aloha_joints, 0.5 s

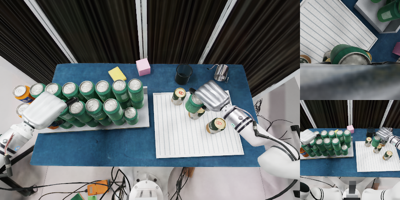R joints 53 -41 3 -110 -77 48 -11, 447 -208 257, 9 30 -95, 70 65 27, 63, tips -27 84 132, -36 136 143, -42 84 99, -60 84 95, -65 80 62. L joints -36 -20 -1 -120 93 58 3, 373 283 310, 15 -26 -95, 75 -59 28, 85, tips 19 76 138, 31 149 143, 34 83 89, 46 79 72, 62 74 65. Camera 198 -12 861, 38 0 -93, 1 -100 0
[-0.627, -0.357, -0.017, -2.102, 1.621, 1.020, 0.047, 0.85, 0.019, 0.076, 0.138, 0.031, 0.149, 0.143, 0.034, 0.083, 0.089, 0.046, 0.079, 0.072, 0.062, 0.074, 0.065, 0.920, -0.716, 0.053, -1.918, -1.347, 0.831, -0.200, 0.62, -0.027, 0.084, 0.132, -0.036, 0.136, 0.143, -0.042, 0.084, 0.099, -0.060, 0.084, 0.095, -0.065, 0.080, 0.062]

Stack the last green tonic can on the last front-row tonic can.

[-0.547, -0.362, 0.027, -2.024, 1.701, 1.114, 0.007, 0.92, 0.019, 0.076, 0.138, 0.031, 0.149, 0.143, 0.034, 0.083, 0.089, 0.046, 0.079, 0.072, 0.062, 0.074, 0.065, 1.073, -0.782, 0.113, -2.075, -1.001, 0.830, -0.491, 0.15, -0.027, 0.084, 0.132, -0.036, 0.136, 0.143, -0.042, 0.084, 0.099, -0.060, 0.084, 0.095, -0.065, 0.080, 0.062]
